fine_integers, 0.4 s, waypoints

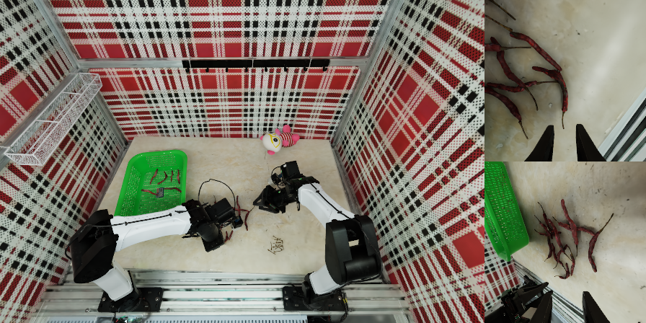R 291 -133 124, 12 69 -72, -14 -70 -70, 28. L 177 27 66, 8 -13 -99, -92 -40 -3, 20. Camera -127 -70 878, 64 0 -77, 0 -100 0
29134,-13288,12354,-23593,2301,-728,2763,17712,2746,6552,25669,-16885,2167,2050

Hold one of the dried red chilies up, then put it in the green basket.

29134,-13288,12354,-23594,2295,-731,2651,18174,1862,1458,26235,-17058,192,1989
